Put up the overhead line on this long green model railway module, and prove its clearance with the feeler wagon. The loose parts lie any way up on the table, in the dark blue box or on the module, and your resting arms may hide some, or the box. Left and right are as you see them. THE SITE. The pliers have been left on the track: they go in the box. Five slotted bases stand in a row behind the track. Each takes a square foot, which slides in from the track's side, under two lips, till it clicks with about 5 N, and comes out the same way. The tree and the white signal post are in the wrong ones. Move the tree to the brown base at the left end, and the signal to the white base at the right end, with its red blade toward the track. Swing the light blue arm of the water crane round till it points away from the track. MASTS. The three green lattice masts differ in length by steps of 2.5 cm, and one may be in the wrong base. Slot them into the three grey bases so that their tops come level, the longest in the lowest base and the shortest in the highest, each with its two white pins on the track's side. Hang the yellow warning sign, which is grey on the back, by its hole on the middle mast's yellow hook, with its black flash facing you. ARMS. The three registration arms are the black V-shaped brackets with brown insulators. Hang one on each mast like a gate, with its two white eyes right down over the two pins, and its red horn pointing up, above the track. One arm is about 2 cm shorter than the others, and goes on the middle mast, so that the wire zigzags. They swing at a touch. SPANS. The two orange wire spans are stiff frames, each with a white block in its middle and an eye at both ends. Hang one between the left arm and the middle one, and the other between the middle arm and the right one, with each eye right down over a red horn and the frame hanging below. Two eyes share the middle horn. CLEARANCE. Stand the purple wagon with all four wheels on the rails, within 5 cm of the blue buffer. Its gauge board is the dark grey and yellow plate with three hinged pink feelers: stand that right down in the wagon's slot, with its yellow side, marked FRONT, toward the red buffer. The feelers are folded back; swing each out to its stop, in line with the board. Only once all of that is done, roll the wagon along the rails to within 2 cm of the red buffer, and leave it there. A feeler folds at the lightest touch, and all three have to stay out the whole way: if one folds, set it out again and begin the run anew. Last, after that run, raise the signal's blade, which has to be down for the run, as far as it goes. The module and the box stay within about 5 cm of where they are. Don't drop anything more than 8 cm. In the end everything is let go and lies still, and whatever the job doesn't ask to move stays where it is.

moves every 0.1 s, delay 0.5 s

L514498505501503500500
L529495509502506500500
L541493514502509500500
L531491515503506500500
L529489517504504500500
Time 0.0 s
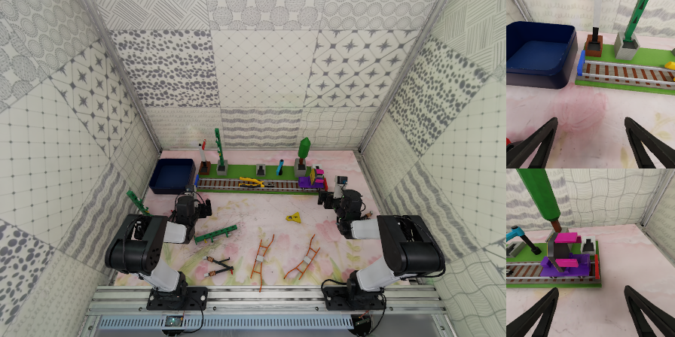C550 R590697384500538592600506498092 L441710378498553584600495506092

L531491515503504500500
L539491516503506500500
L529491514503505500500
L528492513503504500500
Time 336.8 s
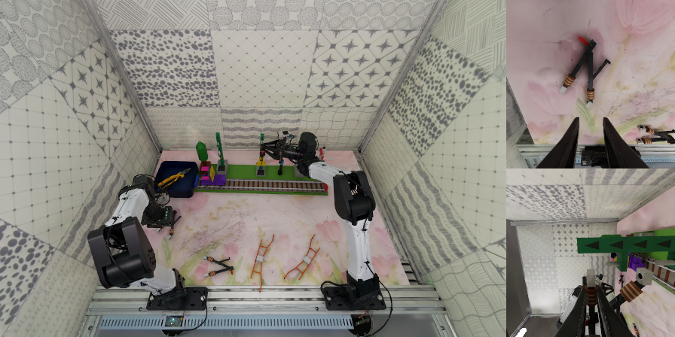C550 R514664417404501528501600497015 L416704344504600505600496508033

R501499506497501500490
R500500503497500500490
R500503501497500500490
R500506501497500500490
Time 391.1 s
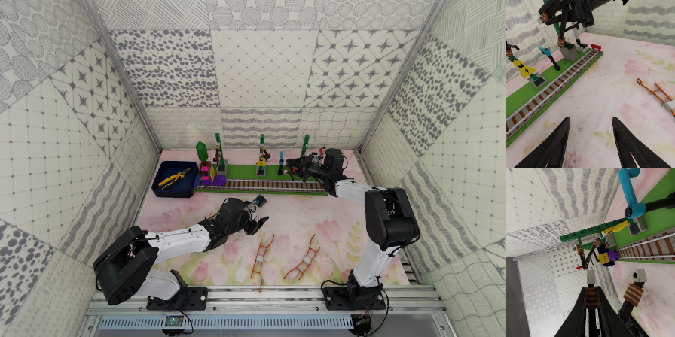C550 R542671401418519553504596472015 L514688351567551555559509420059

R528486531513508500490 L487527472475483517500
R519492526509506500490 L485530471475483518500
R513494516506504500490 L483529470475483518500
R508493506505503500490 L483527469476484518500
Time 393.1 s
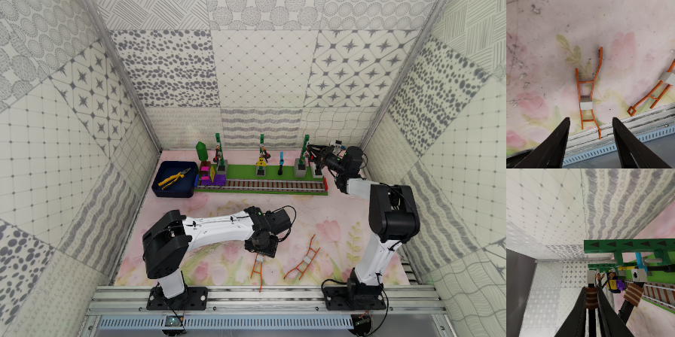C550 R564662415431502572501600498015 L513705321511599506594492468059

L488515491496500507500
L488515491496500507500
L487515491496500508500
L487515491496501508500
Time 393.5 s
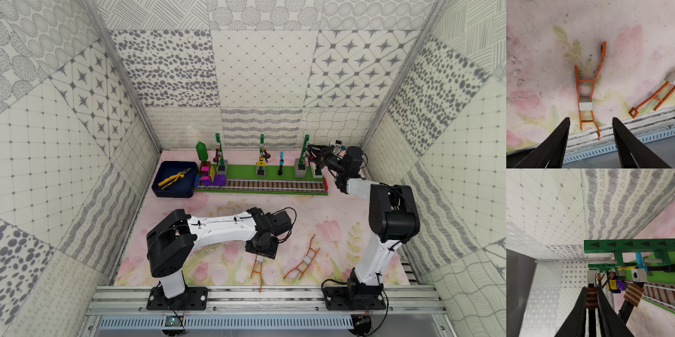C550 R564662415431502572501600498015 L513707320509600503595493470059

L488513492496501507500
L490509493497501506500
L493504496498500503500
L496501498
L498500499
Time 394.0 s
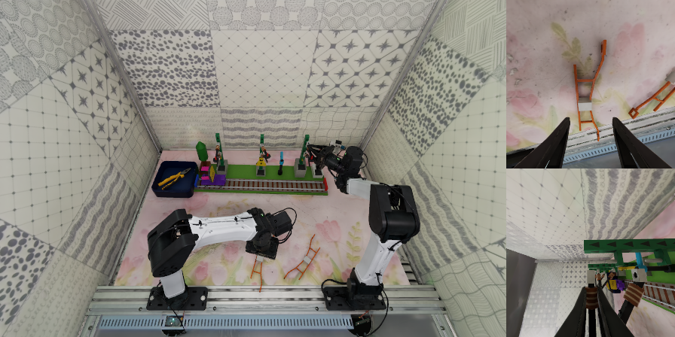C550 R564662415431502572501600498015 L513708319508600502595493471059

hold
hold
hold
hold
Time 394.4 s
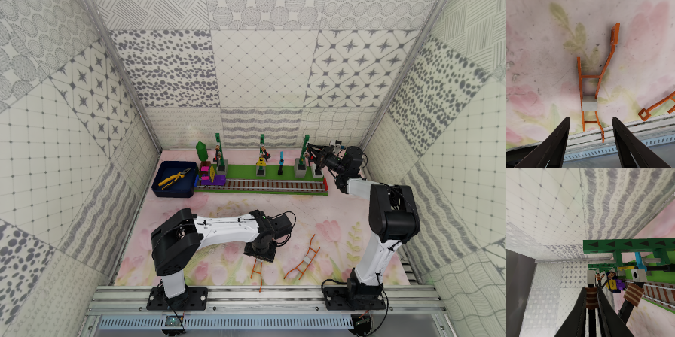C550 R564662415431502572501600497015 L510711317503600500596497471059

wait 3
R497502500
R495504501499499498490
R495502505
R496501509
R497502508
R497505507
R497506507
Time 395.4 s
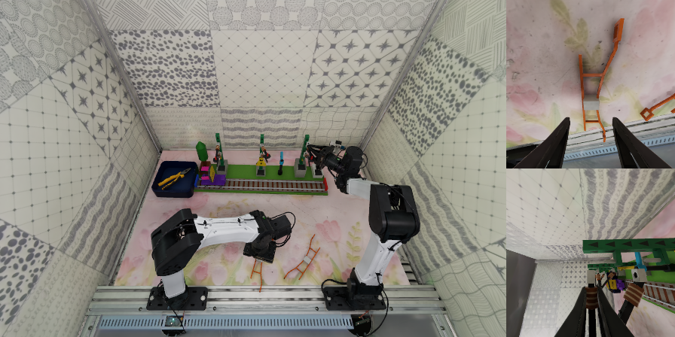C550 R564662415431502572500600497015 L510711317502600499596497471059

R497505508
R497504506
R497503503
R497504501
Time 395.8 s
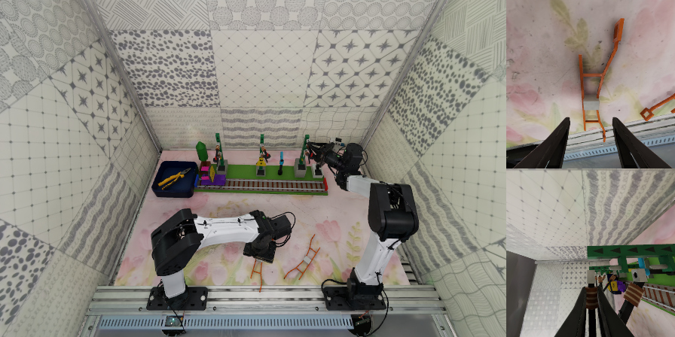C550 R564661417431503572501600497015 L510711317502600499596497471059

R497506500
R498509500
R498509500
R497509500
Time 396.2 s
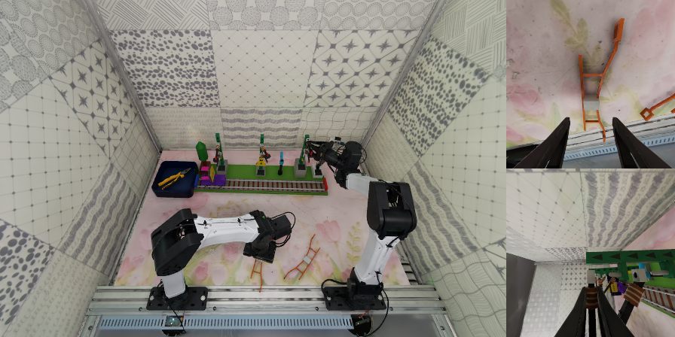C550 R564661419431503572501600496015 L510711317502600499596497471059

R496506499
R497505499
R497504499
R497504499
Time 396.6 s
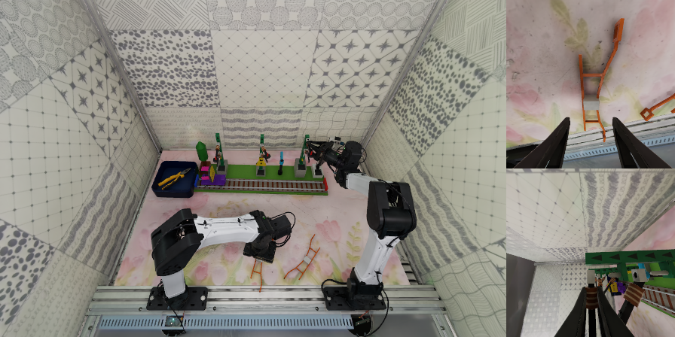C550 R564662420431504572501600495015 L510711317502600499596497471059

R498504499
R498504499
R498503499
R498502499
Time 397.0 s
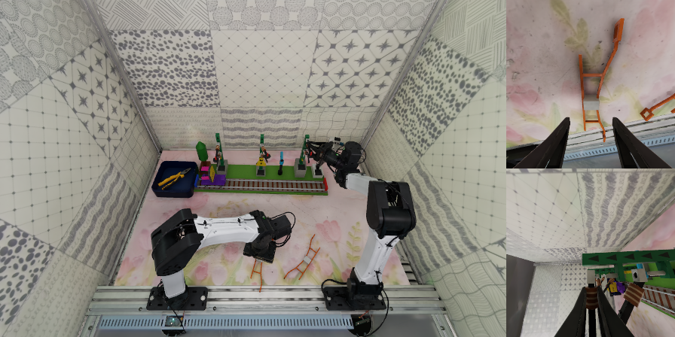C550 R564662420431504572501600495015 L510711317503600499596497471059

R498502498
R499503499
R499502499
hold
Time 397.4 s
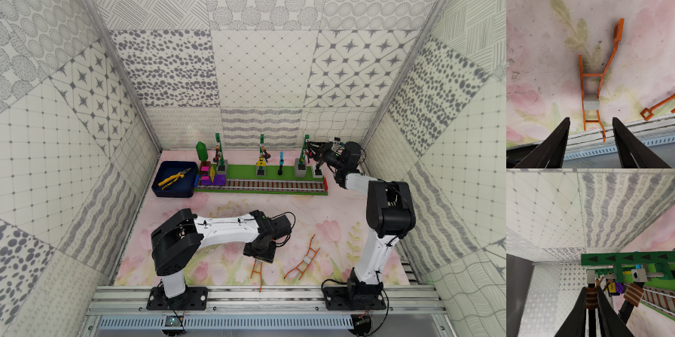C550 R564663420431504572502600496015 L510711317503600499596497471059

hold
hold
R500504500
R500508501
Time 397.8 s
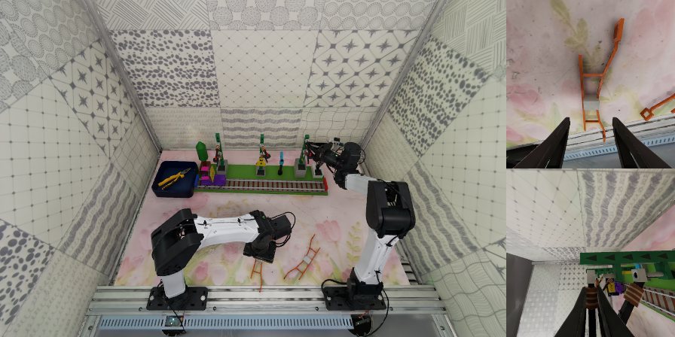C550 R563663420431504572502600497015 L510711317503600499596497471059

R500511501
R500511501498500500490
R500510501
R500508500
R500508500
R500510500
R500512500500500500490
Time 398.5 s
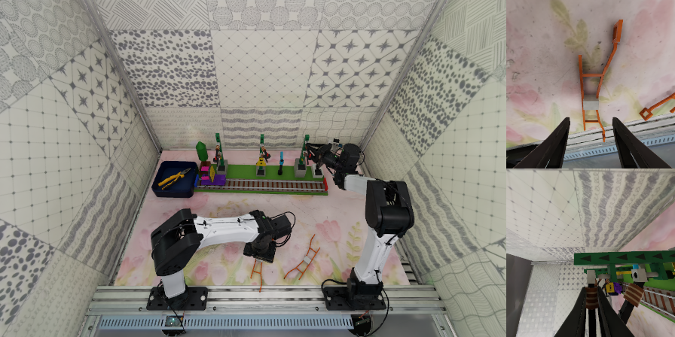C550 R563666420431505572502600496016 L510711317503600499596497471059

R500511500
R501508500
R501503500
hold
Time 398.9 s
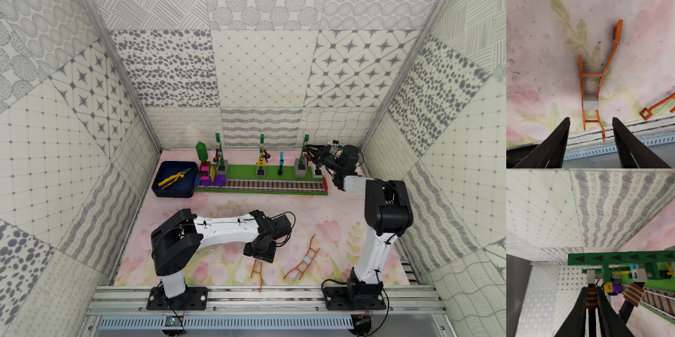C550 R563667420431504572502600496016 L510711317503600499596497471059

hold
R501502500
hold
hold
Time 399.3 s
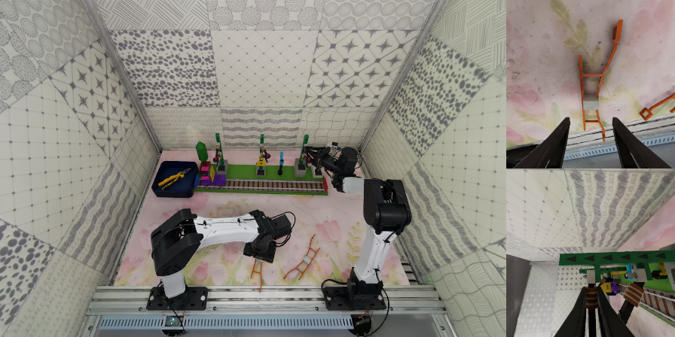C550 R563670420431504572502600496016 L510711317503600499596497471059

hold
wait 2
R503501500 L499507501
R505501500500501501490 L499513502499499500500
R504501500500501501522 L499518502
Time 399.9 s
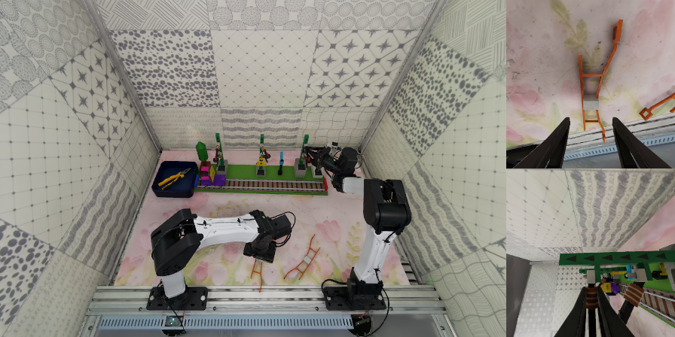C550 R563670420431504572502600497016 L510711317503600499596497471059

R502501500500500501522 L496524499
R502500501500500501519 L493527497497500503500
R502497501 L492529496497501504500
R502496501 L492528496497501504500
R503495500 L492527497498501504500
R507495498 L491524497498501505500
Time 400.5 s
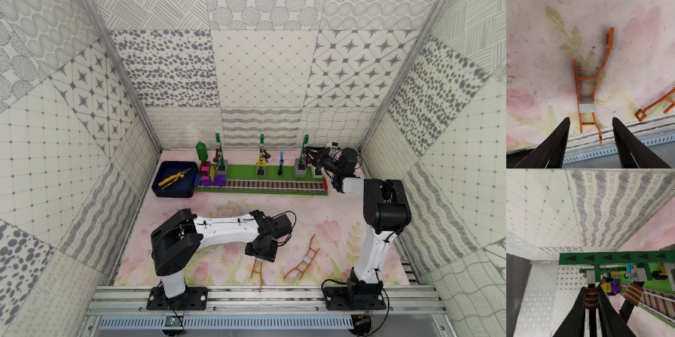C550 R563670419431504572502600497026 L512711318506600500595494471059

R511495496 L491523497498501505500
R517495494 L490520497498501505500
R518493492 L489519496497501505500
R515490491 L489517496497501506500
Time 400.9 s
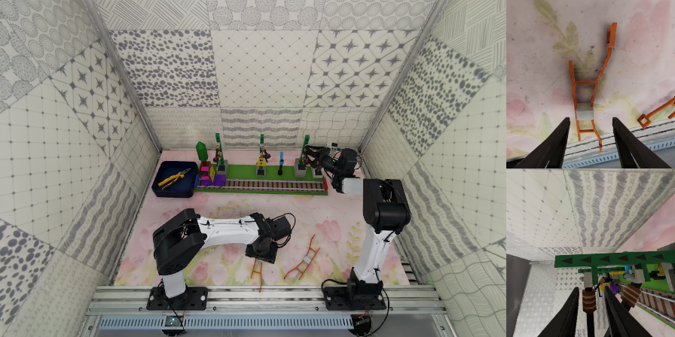C550 R563671420431504572502600497036 L512715318507600500595493471059

R509489492 L489517496497501506500
R507487492 L488517496497501506500
R506483492 L489516496497501506500
R508483492 L490514497498500505500
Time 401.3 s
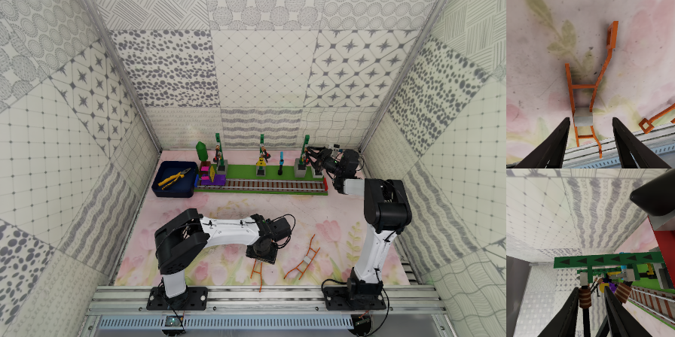C550 R566673419432505573502600496036 L513717318508600500595492471059

R510482491 L493508498499500503500
R510479491503499501500 L496503499
R506477492504499501500
R503475494504498500500
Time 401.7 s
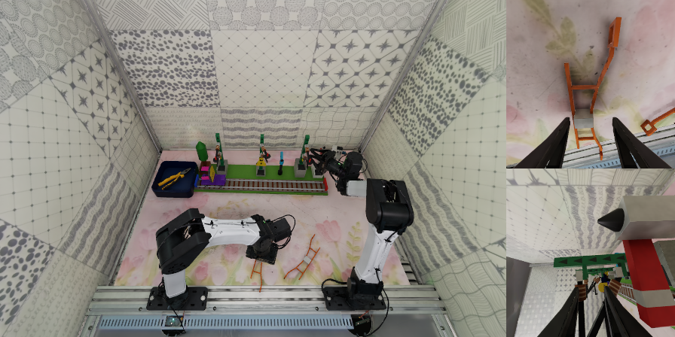C550 R570674418432505573502600495036 L512718317507600500595493471059

R501475495504498500500
R501476495504499500500
R501477496504499500500
R501478496504499500500
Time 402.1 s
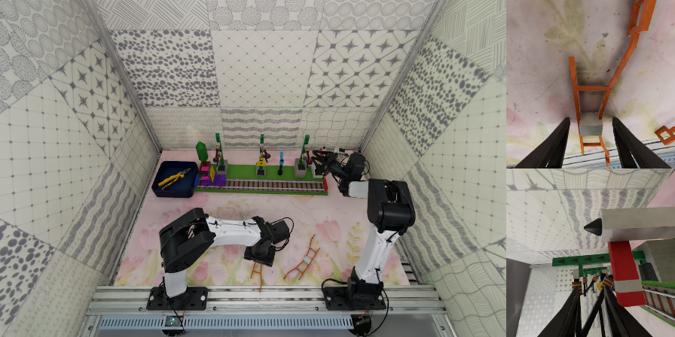C550 R573676417432506573502600493036 L510721317503600498595496471059

R501481497503499500500
R501489498
R501497500
hold
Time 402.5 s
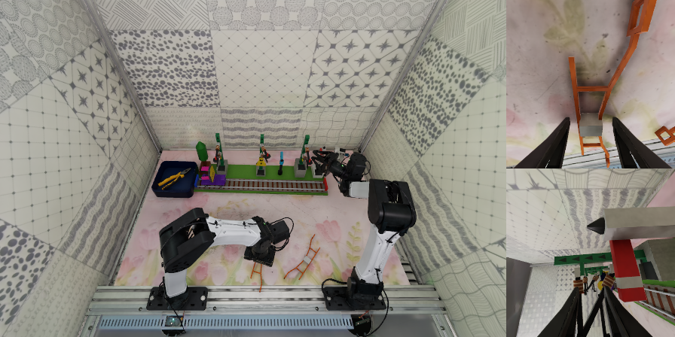C550 R573676416432506573502600493036 L510721317503600498595496471059

hold
hold
hold
hold
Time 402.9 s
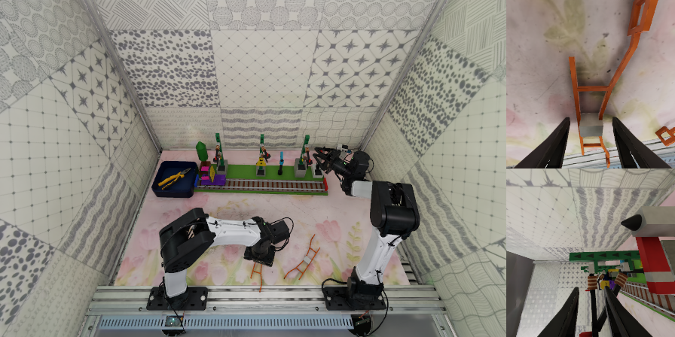C550 R573669415431503572502600498036 L510721317503600498595496470059

hold
hold
hold
L500499500500500500460
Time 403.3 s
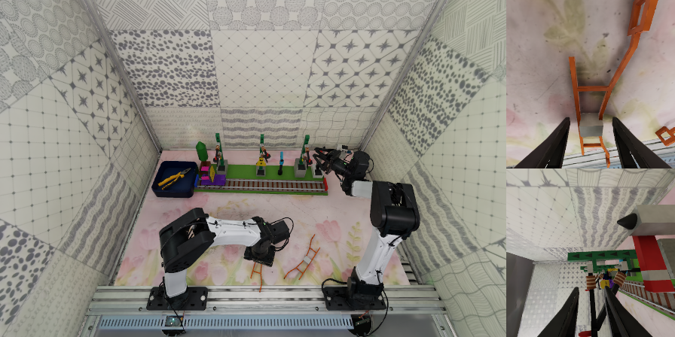C550 R573670415431504572502600496036 L510721317503600498595496470059

L500499500500500500460
L500499501500500500460
L500499500500500500473
L501499500500500500473
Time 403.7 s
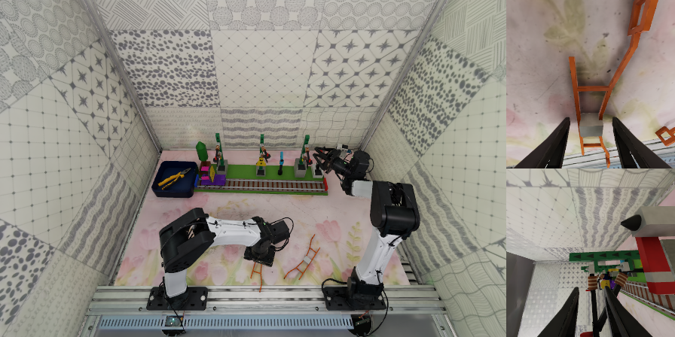C550 R573669415431504572502600497036 L510721317503600498595496470059

L500499500500500500473
hold
hold
hold
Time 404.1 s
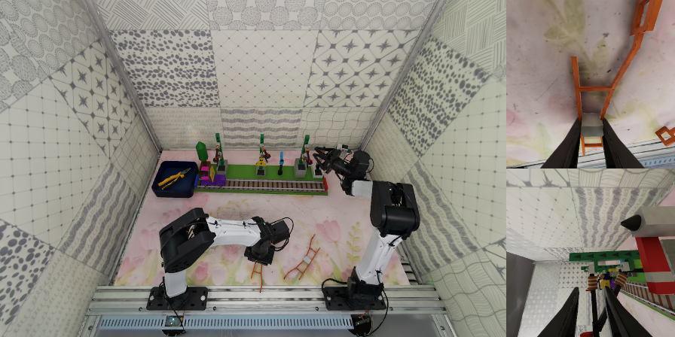C550 R573669415431504572502600497036 L510721317503600498595496471028

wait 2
R506496488499500499523 L500494500
R513490476497501497523 L501488501
R513489473497500497513 L501487501
R504489469496499494500 L503477502
R492495469494498491500 L503468502
R486507464489497489500 L502469510504496496490
R487513460486498488500 L500474519508493493490
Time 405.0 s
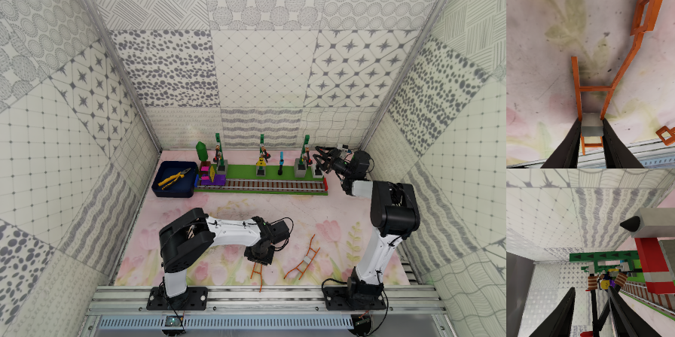C550 R574670415431504573502600496052 L509721316503600498595497470028

R487518457485498487500 L496481525511489492490
R485523454484498486500 L495486528513487491490
R485527452482498485500 L496490526512487491490
R486530450481498484500 L499491525512488491490
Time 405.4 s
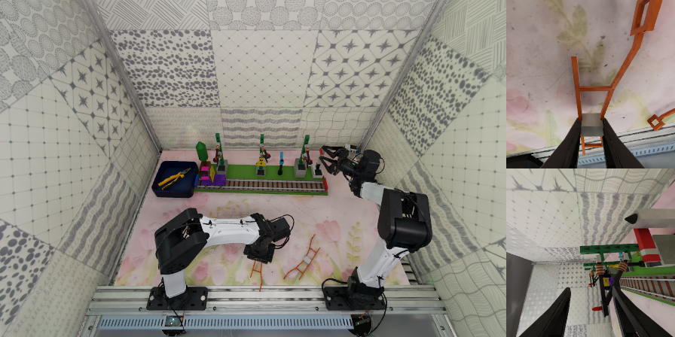C550 R578664409433508574505600494059 L509716316503600498595497470028

R486532447480498483500 L501489529513487489490
R487534445480499482500 L501487531514486487490
R490532454483499485500 L501489526512488489490
R492533454482499485500 L503487527513488489490
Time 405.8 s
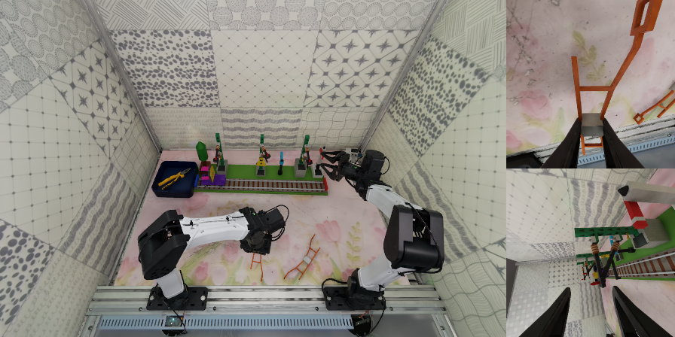C550 R575663397434524571518597484059 L508707323511599508597491479028

R493534452482499484500 L504487528513488488490
R493530455483499486500 L503489526512489489490
R492529451483499485500 L502487528513488488490
R494530450483499484500 L503485530513487487490
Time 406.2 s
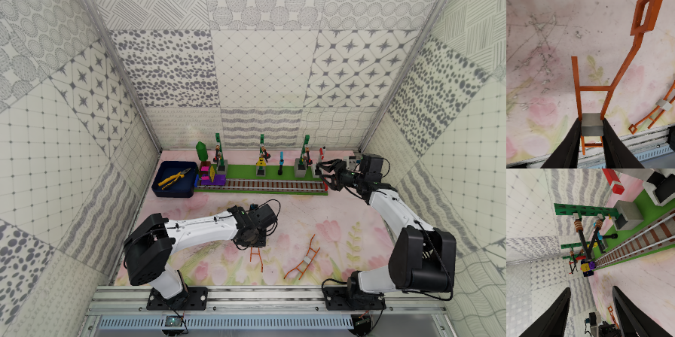C550 R571666384438543566531590471059 L505703330518596521598484490028

R495530453484499485500 L504486527512488488490
R496531451483499485500 L503484529513487487490
R497532450482500484500 L504483530514487486490
R497531453483500485500 L503485528512488487490
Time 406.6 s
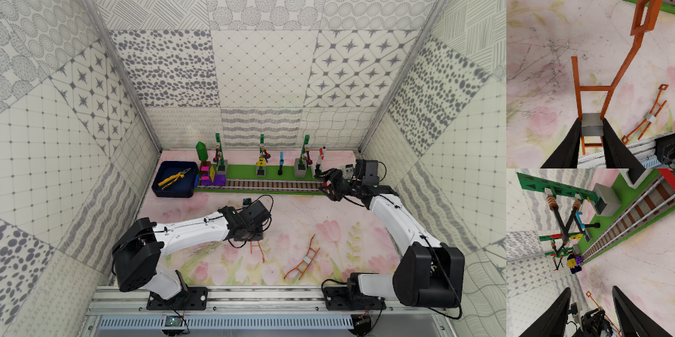C550 R568671374444558559542581460059 L504700336523592533597476498028

R498531451482500485500 L503483529513487486490
R500532449482501484500 L504481530514486485490
R501530452483502485500 L504482528513488486490
R502531450483502484500 L503480529513487485490
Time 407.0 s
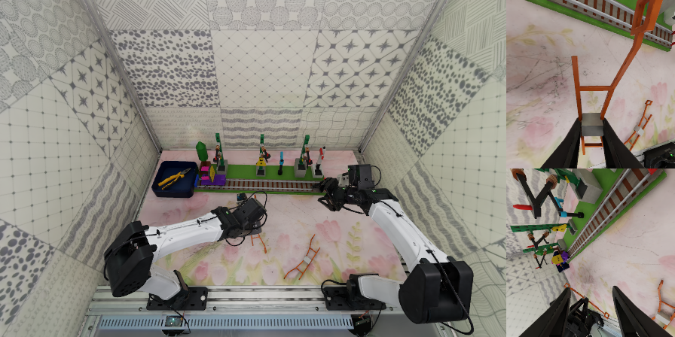C550 R565675364450570551551572453059 L503697342527586543595468505028

R504532450482503483500 L503479530514487485490
R504530453483503484500 L502480528513488485490
R505532452483503484500 L502479528513487485490
R506533452483503483500 L502478529514487484490
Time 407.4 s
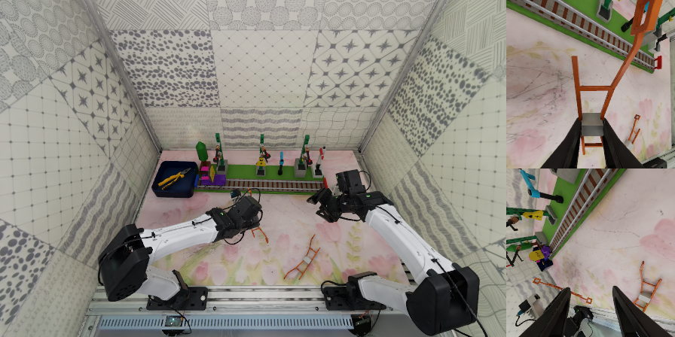C550 R562680353458581540561558446059 L501694348529579554590458512028

R506533453483503483500 L502478528514487485490
R508534452483503482500 L501478529514487484490
R510535452483504481500 L501477529514487484490
R511533454485504481500 L500479528513488484490
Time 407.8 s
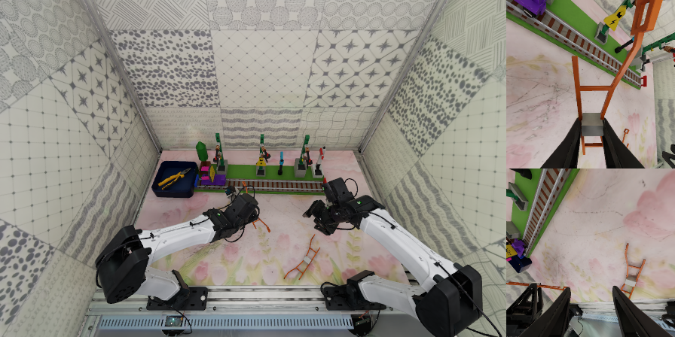C550 R558687340469591527569542441059 L500690356529569566583447519028

R514537459487504482500 L500480528513488484490
R517542465490504482500 L500481528513487484490
R518542470492504484500 L501484526512488485490
R516529480495503488500 L500483529513487484490
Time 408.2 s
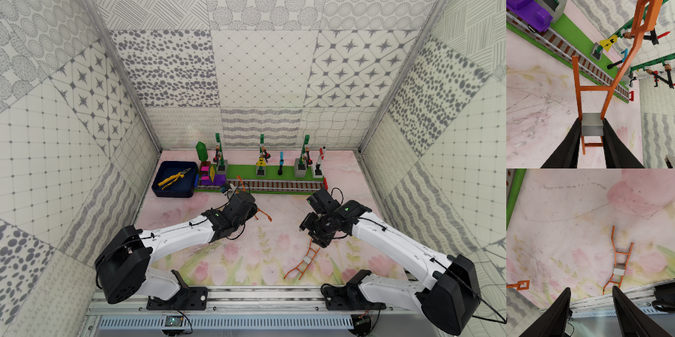C550 R554694329479597515574526438059 L499686362528559576574436522028

R513514490498503492500 L498481532515485482490
R512506494500502494500 L496478534516484480490
R513506493499501494500 L496476534517483478490
R514506492499500493500 L496472534518484477490
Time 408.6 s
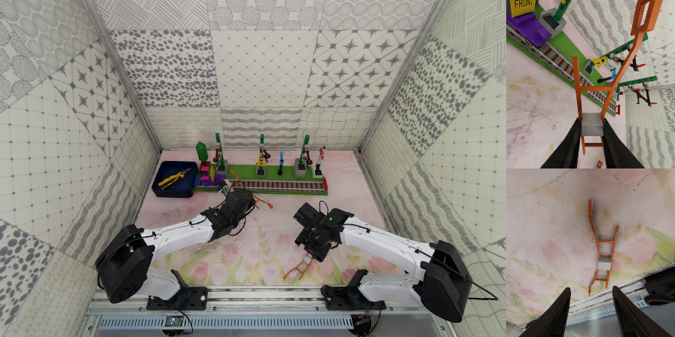C550 R554702319490599504576510436059 L497681368526549583564427523028

R514506491498500493500 L497470535519484476490
R513505492498500494500 L497466536519484476490
R511503493498500495500 L497462537520484475490
R508502494498500497500 L497461533520486476490
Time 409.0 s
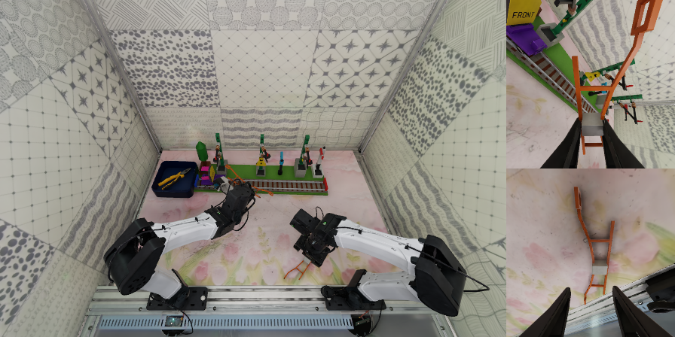C550 R554708316495600502575505434059 L496677377519536592549416523028

R504500496 L496465529519487477490
R502500498 L496472527517488479490
L496475529517489480490
L498480534514492484490
